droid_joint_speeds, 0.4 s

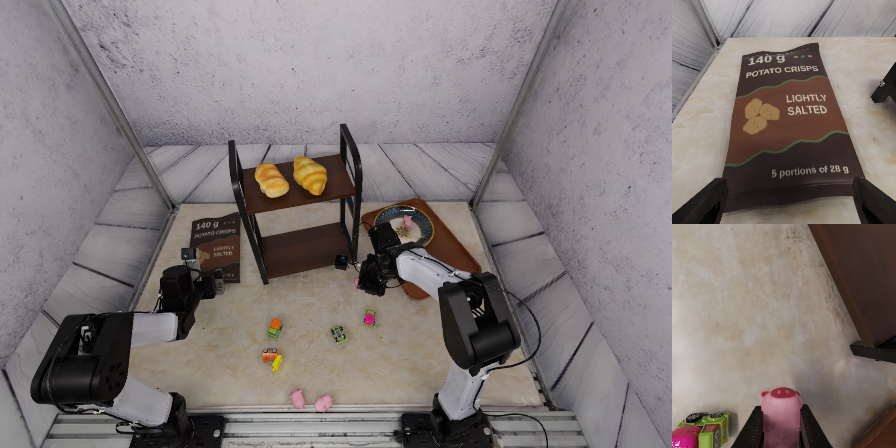R joints 20 101 66 -33 -16 -56, 359 -130 79, 25 38 -89, 96 -24 17, 22. L joints 2 89 25 34 -5 -1, 388 333 86, 87 11 -48, 11 -99 -4, 87. Camera -130 -59 886, 66 0 -75, -1 -100 -1

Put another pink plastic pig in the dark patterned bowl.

[-0.39, -0.15, -0.17, 0.31, -0.17, 0.35, 0.80, 0.00, 0.00, 0.00, 0.00, 0.00, 0.00, 0.00]
